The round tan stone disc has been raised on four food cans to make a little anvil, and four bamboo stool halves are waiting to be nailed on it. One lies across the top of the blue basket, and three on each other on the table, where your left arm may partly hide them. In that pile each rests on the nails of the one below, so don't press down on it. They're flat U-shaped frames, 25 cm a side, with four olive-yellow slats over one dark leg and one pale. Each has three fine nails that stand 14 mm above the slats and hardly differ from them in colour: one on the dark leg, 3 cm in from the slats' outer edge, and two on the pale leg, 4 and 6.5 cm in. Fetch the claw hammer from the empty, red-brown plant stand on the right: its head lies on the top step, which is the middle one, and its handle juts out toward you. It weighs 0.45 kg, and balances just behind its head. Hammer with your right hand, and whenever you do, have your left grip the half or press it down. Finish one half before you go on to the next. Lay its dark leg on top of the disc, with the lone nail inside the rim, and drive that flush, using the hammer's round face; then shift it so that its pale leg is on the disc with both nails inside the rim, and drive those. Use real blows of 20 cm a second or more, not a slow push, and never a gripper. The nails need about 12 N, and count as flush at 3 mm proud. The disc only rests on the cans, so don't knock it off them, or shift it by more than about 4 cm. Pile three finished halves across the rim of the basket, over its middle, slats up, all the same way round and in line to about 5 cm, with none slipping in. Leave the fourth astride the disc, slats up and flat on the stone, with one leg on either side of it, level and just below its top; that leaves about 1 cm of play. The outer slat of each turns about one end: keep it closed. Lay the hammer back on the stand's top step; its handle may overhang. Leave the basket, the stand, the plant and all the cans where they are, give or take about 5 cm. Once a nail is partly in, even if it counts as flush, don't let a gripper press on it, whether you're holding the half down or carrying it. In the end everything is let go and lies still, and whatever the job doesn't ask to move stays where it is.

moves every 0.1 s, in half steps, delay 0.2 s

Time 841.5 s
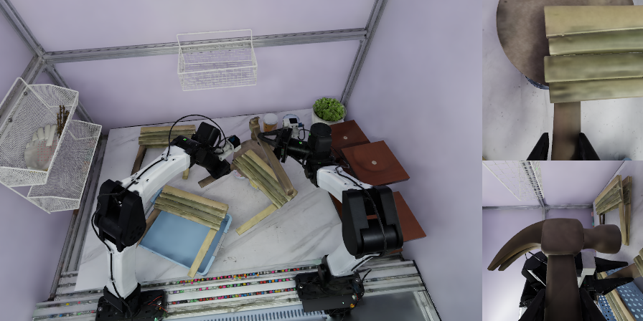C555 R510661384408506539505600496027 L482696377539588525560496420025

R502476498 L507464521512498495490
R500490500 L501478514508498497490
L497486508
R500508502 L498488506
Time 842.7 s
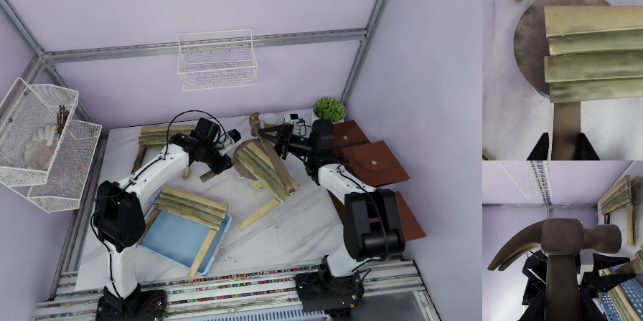C555 R510656383408504538505600499027 L483691380542585531560499420025

R500506502
R502506504498504500490 L487496509498494498490
R504506504498510500490 L473492518496488498490
R506506506498518500490 L447488534494478498490
R509508509498526500490 L422488549492468497490
R512506507500530500490 L406502558492462499490
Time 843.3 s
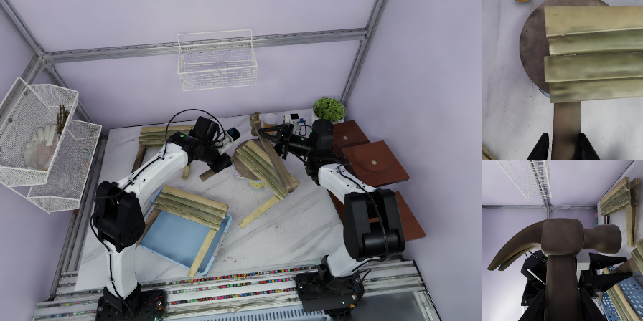C555 R510656384408505540505600499027 L482689382542585533562499422025

R510496503504530500490 L398518559490458501490
R508486501506526500490 L398534557488456503490
R508482501508522501490 L402544557488456503490
R506482500508514501490 L422566549488464505490
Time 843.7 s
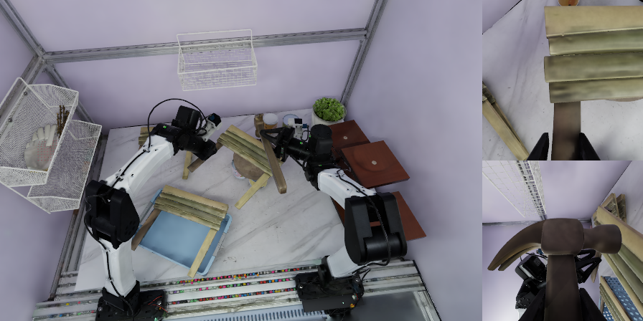C555 R512659386416508553505600494027 L465684394536583543578498438025

R504486496506508500490 L439592538486472505490
R500502494506504500490 L466606524486484505490
R499518490506502500490 L483608513488490503490
R499532490506500500490 L494606504488496503490
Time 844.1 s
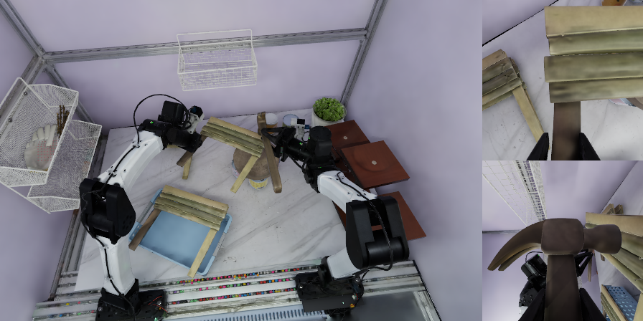C555 R513659387419508558506600495027 L455685400529583548587498451025

R497540492508500503490 L498602502490498503490
R496536496510500503490 L500596504492498503490
R496534498510500503490 L500594502492500503490
R494514498512498503490 L498584502490500503490
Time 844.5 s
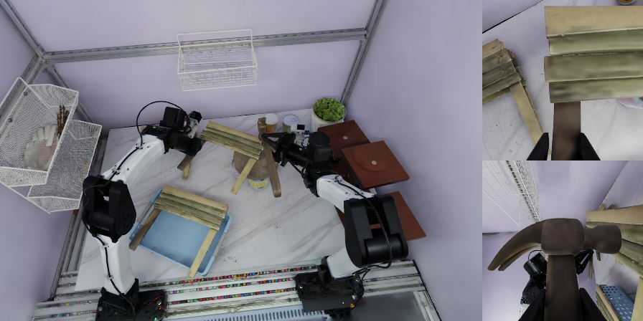C555 R513665386419509559506600493027 L453692401527584547588497453025

R494494498514498503490 L498574500490500503490
R494484496514498501490 L498566498490500503490
R496484494512498501490 L498562496490500503490
R494490494510498501490 L498564494490500505490
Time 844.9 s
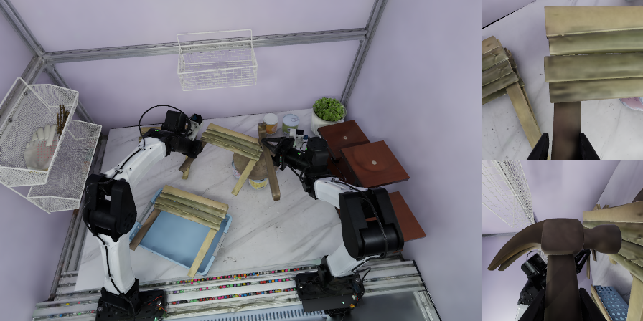C555 R513670386420509559506600493027 L454696402527583548589498454025

R496490494510498501490 L499564492488500505490
R496490494510500501490 L497560492488500505490
R496494496506500500490 L496542494492500503490
R498496498 L498516496
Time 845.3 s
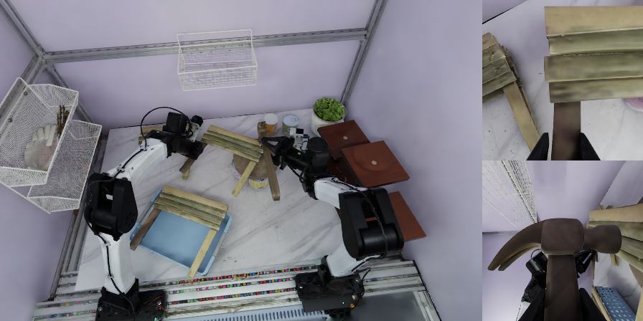C555 R513669386419507559505600495027 L453700402527584546589497454025

L494508496
L494506496
L494506494
L496506494
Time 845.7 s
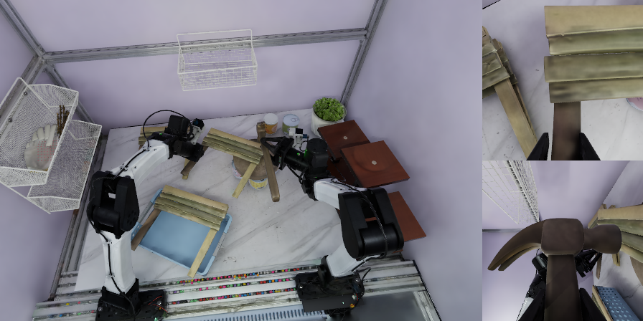C555 R512668386419505558505600497027 L454703402528585545589496454025

L494506494
L496506494
L496504494
L496504494
L494504494
L494504494
R500498502 L496504494
R498494504498498500490 L496504494
R498494504 L496504494
R498494504 L496504494
R498596506 L496504494
R498698506 L496504496
R498588502 L498502498
R501422490492498499490 L498502498
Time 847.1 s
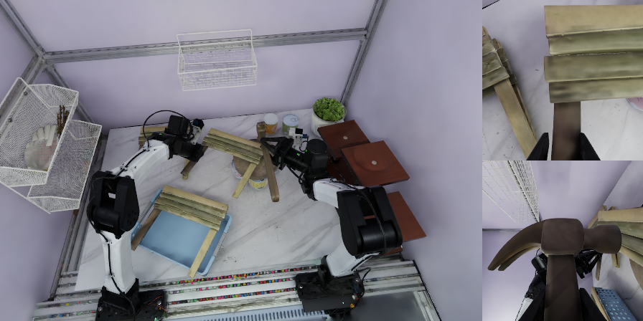C555 R512673387419504559505600500027 L454703402528585545589496454025

R497358480492500499490
R491384481 L498502498
R483472481494498500490
R479556481472498496490
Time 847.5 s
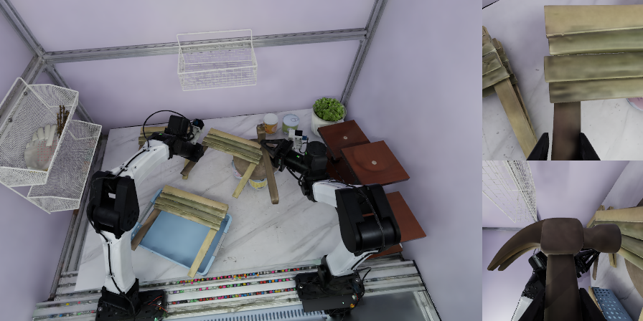C555 R513666385419501558505600505027 L454703402527585545589496454025

R481570483470500496490 L496502498
R487550483478502498490
R495626492488504499490
R498714496494504502490
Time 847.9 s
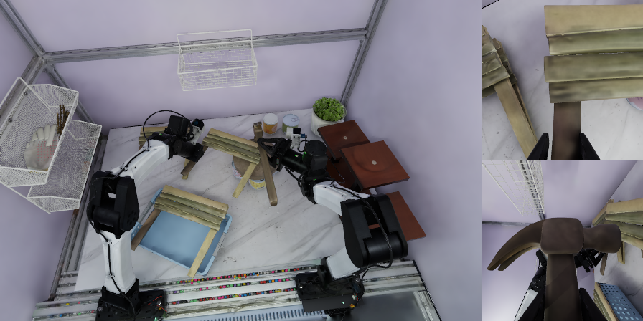C555 R509666382418504557506600501027 L454703402527585545589496454025

R500594500494502502490
R502412496494502502490
R512342501490504501490 L502480506504500500490
R519356513 L505460516508500499490
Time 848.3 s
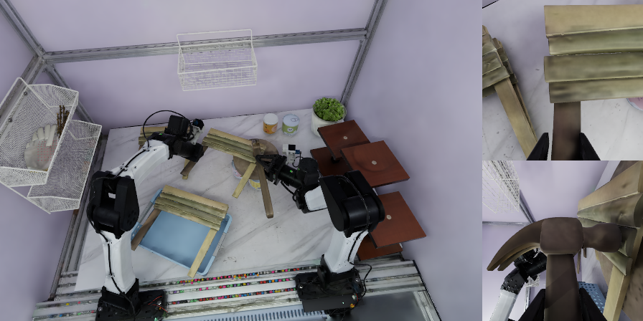C555 R509685381418506557507600499027 L454703402527585545589496454025

R532430530492500499490 L503438512506500498490
R543506543470500496490 L501418508504500498490
R539524539464500496490 L504420504502498496490
R526502530476498498490 L508426503501498492490
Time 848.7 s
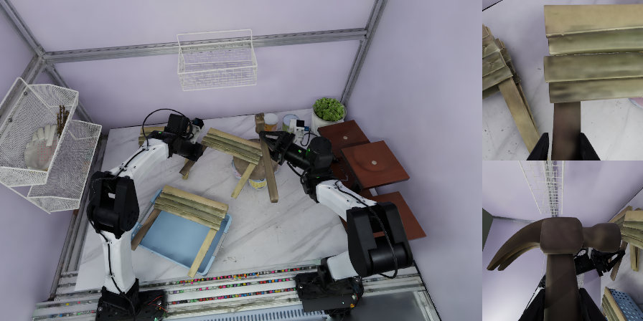C555 R512655382418497558504599510027 L453701401525586544588498453025

R509494515486494499490 L515436509505496488490
R499496508490494501490 L519444515509496485490
R496504504492494501490 L523452522511496483490
R496506504492494501490 L524452524511496481490
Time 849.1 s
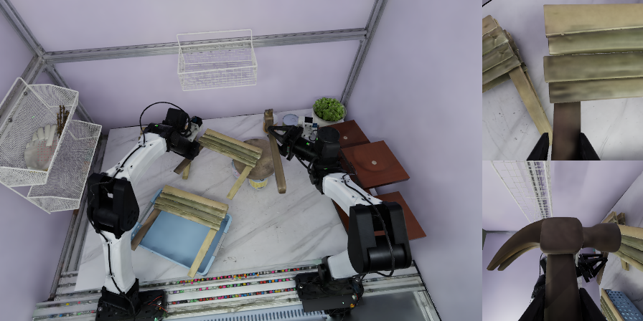C555 R518656387420504560505600500027 L450697398520590539588501452025

R496502506494496502490 L524452524511496481490
R496502506494496502490 L526450526513496481490
R498502506 L524454528513496481490
R500502504 L524458528515496481490
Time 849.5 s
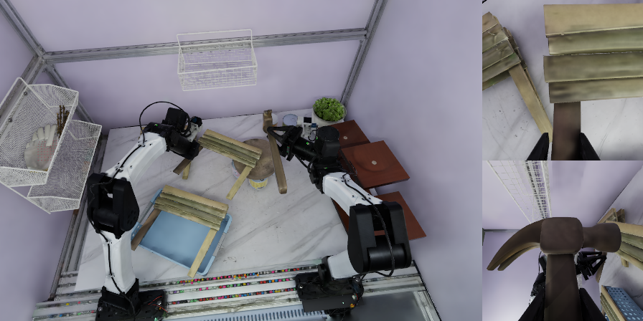C555 R517656387419505558505600498027 L450696398519590538588501452025

L522464524513496483490
L519474519511498487490
L511478513509498493490
L507482509506500494490
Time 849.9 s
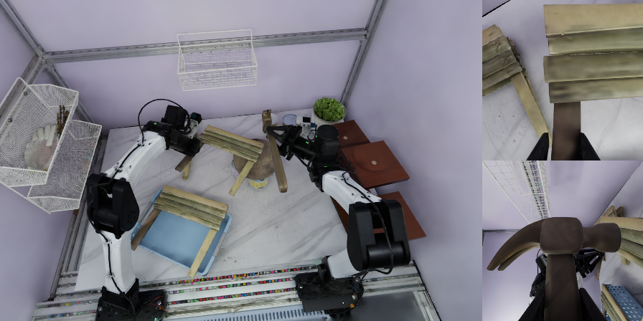C555 R517657387418506557505600496027 L452694400523588541589498454025

L504486504
L502488502
L500492500
L498492500
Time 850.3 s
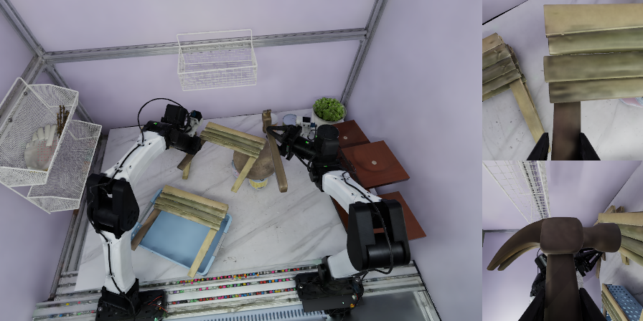C555 R517657387418506557505600496027 L453692401526586543589496454025

L498492500
L498494500
L498496500
hold
hold
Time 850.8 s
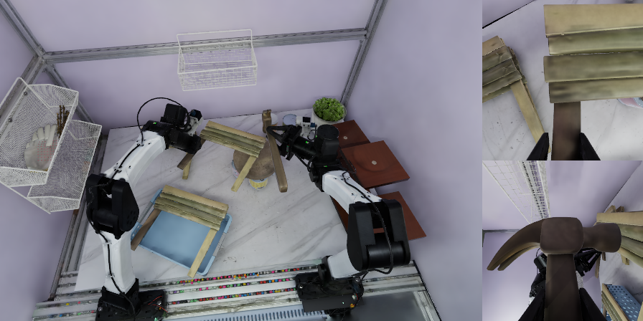C555 R517657387418506557505600496027 L453691401526586544589496454025

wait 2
R492498497502496498490 L489496483
R482498497502490498490 L482490467
R468498492500480498490 L465488429
R457500487500472498490 L451496402498498502490
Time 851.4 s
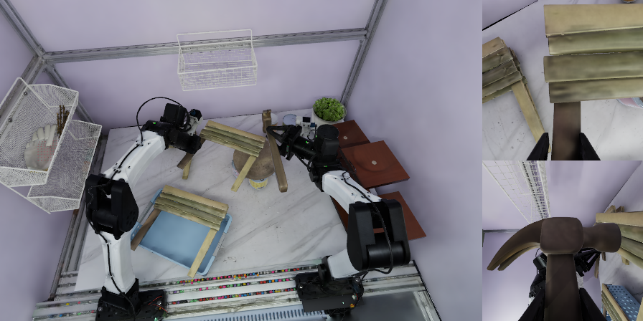C555 R517656387418506557505600496027 L453690401526586545589497454025

R447502478498466498490 L434506381
R444504474498464498490 L428512377500496500490
R454506475498470500490 L428518375
R465506480498476500490 L430522375500496498490
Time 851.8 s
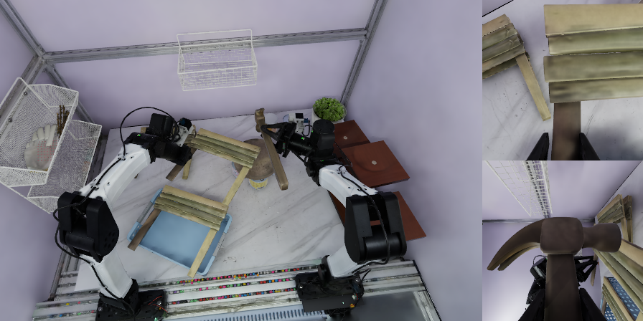C555 R511655387412506547505600497027 L445686384525586545589497455025

R479506485498484498490 L434522375
R489502489500490498490 L435524373498498498490
R493502491 L435526371
R495506492 L437532365494500500490
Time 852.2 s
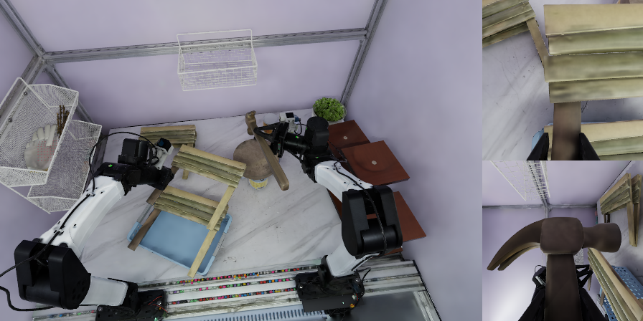C555 R507656385407506537505600497027 L433684363524584549591498458025

R494506494 L448554380490502499490
R496506494 L461576393486504499490
R496506494 L481592427482506497490
R496504496 L493596451480506497490
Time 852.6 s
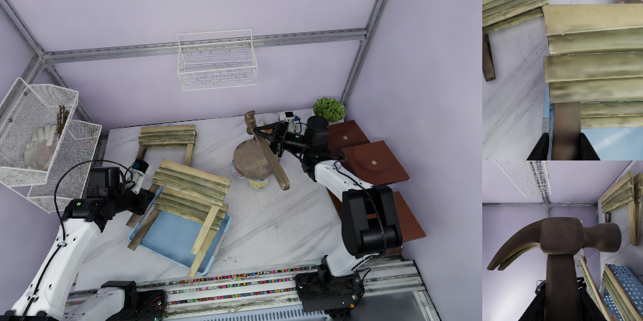C555 R506655385407506536505600498027 L421683344522580556592501462025

R498504498 L502588470484508495490
R498502498 L503576482488506495490
L503566488494504496490
L503560490494504496490
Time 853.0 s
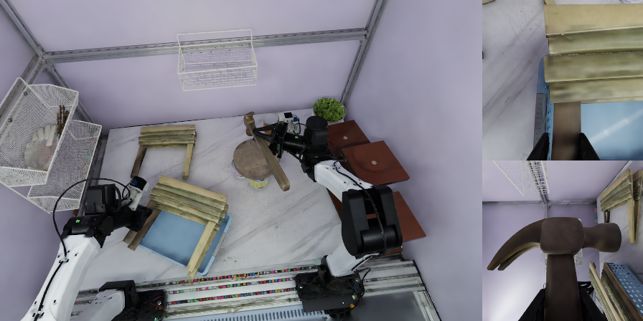C555 R506656384407506535506600498027 L419693337523582552592499460025

L505548490494502496490
L505538492492502495490
L507530492492502495490
L507530492492502495490
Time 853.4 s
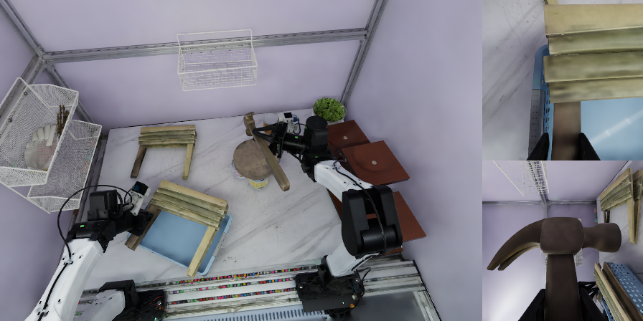C555 R506656384407506535506600498027 L418698336524582553592500460025

L505532488490502495490
L505534486488502495490
L505530486488502497490
L503522492492502497490
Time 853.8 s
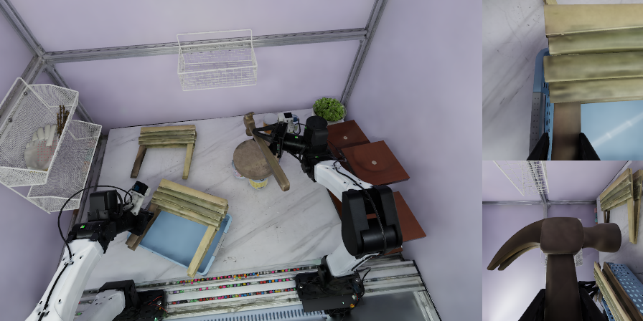C555 R506656384407506535506600498027 L418698336524581554591500459025

L502512494
L502506496
L500502500
hold
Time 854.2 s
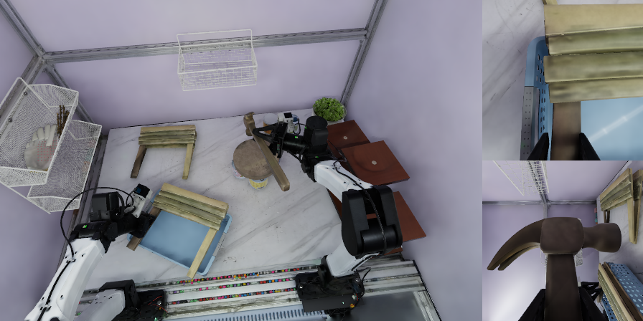C555 R506656384407506535506600498027 L419701335526583550591497459025

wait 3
L500500500500498500518
L500500500498498500518
L500500500498498500516
L496504496
L494506496
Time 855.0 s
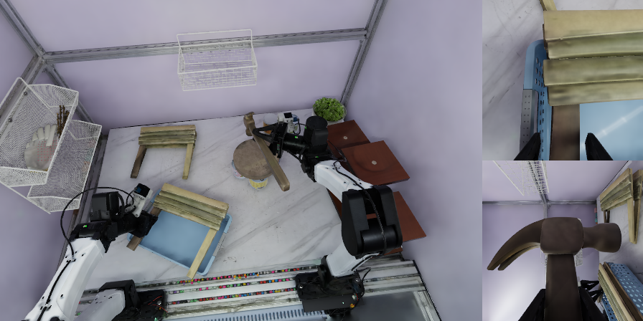C555 R506656384407506535506600498027 L420701335527582551591496458041

L494504496
L496504496
L496504496
L494478504504498504500
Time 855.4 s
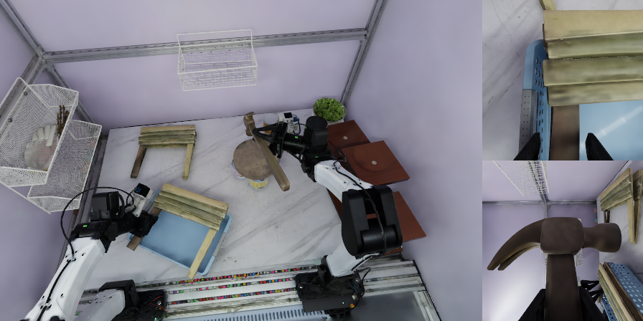C555 R506656384407506535506600498027 L420701335527582551591495458042

L491452511508498505500
L491418507508500503500
L492396499506500502500
L479414521500496500500
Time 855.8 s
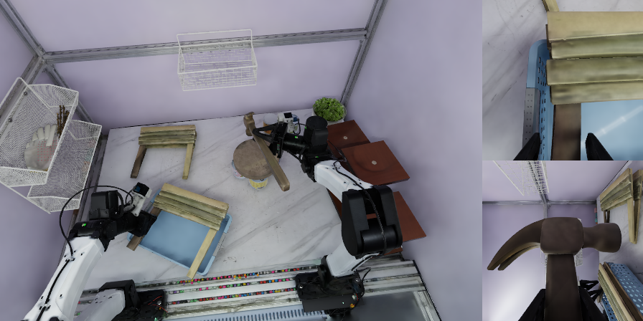C555 R506656384407506535506600498027 L419698336526582551591496459042

L467446546494492500500
L456484583492488499500
L452504611494486498500
L449504629502484500500
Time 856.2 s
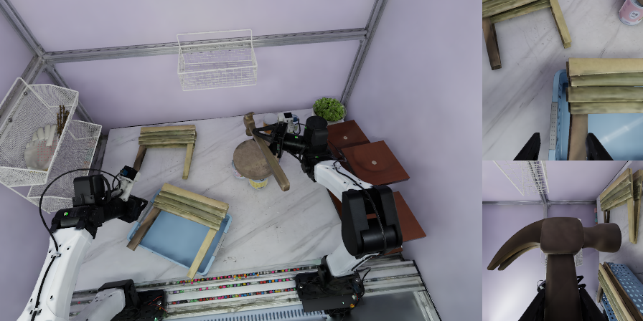C555 R506656384407506535506600498027 L415683343523580555593498464042

L442488640514482501500
L442484646520482503500
L440494644518480503500
L440508636516480503500
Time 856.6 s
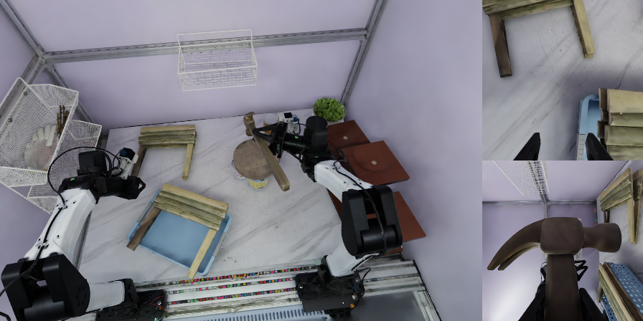C555 R506656384407506535506600498027 L406688364519583552596495472042

L441516632514480503500
L443522624514482503500
L444526620514482503500
L446530613514482503500
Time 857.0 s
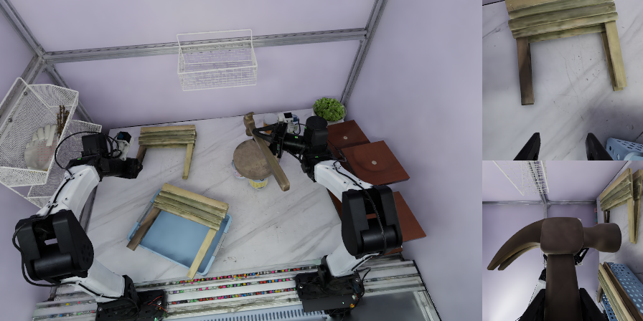C555 R506656384407506535506600497027 L398693384514582555598496481042

L446536609514482503500
L449536605514484503500
L451534603512484503500
L458524585512486503500
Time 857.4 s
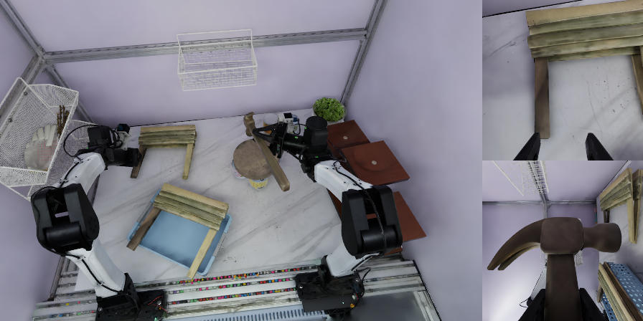C555 R506656384407506535506600497027 L392700397510581558599496488042

L465516568510488503500
L475504538508492503500
L482498525508496503500
L487496515506496502500
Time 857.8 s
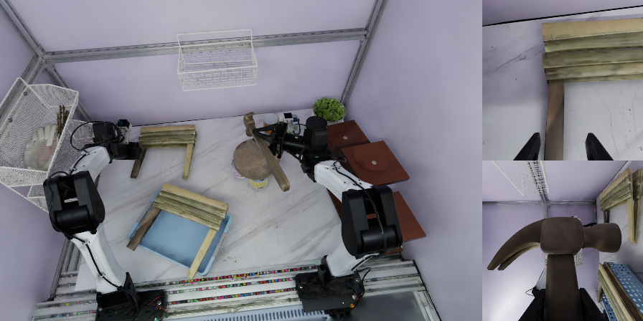C555 R506656384407506535506600497027 L387706409507579560600497493042

L487496513506498502500
L489498511
L489498511
L491498511
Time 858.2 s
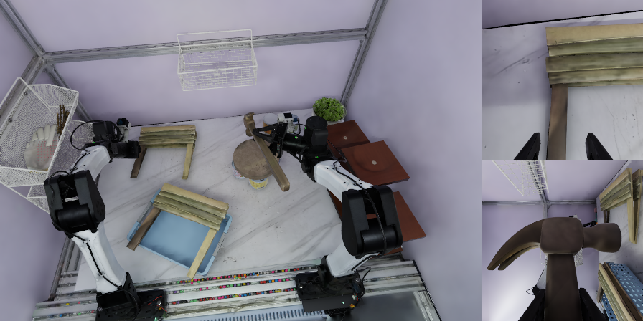C555 R506656384407506535506600497027 L386706410506579561600497495042

L493500508
L498500506
hold
hold
